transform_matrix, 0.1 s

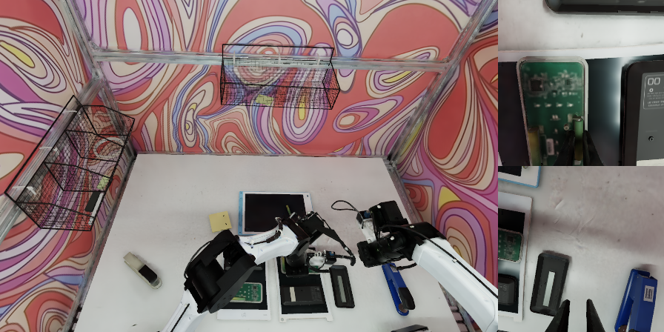R 239 -265 116, 23 3 -97, 17 -99 1, 17. L 241 -78 21, -3 -23 -97, -100 5 2, 7. Camera -87 114 894, 66 -4 -75, -3 -100 3
right matrix: 0.958 0.165 0.233 0.239 0.162 -0.986 0.034 -0.265 0.235 0.005 -0.972 0.116; gripper: 0.017
left matrix: -0.040 -0.999 -0.027 0.241 -0.971 0.046 -0.233 -0.078 0.234 0.017 -0.972 0.021; gripper: 0.007

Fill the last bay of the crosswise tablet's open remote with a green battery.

right matrix: 0.958 0.167 0.232 0.238 0.163 -0.986 0.034 -0.265 0.235 0.005 -0.972 0.116
left matrix: -0.040 -0.999 -0.028 0.241 -0.971 0.046 -0.234 -0.078 0.235 0.018 -0.972 0.022; gripper: 0.020
